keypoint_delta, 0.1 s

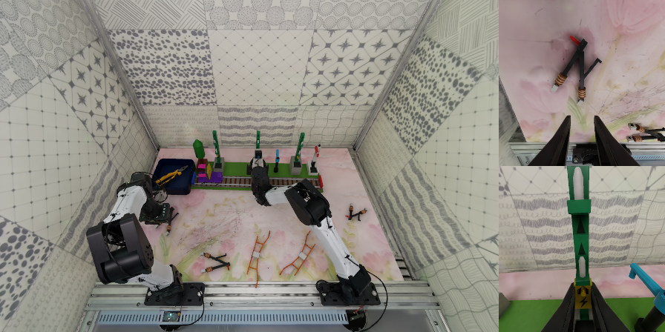R 40 768 704, 2 0 100, 100 2 -2, 22. L -350 791 375, 3 100 5, 100 -3 8, 33. Camera 878, 0 76 64, 100 0 0

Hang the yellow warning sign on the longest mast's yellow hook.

R501504502483501500520501498 L500500500496500500504500500
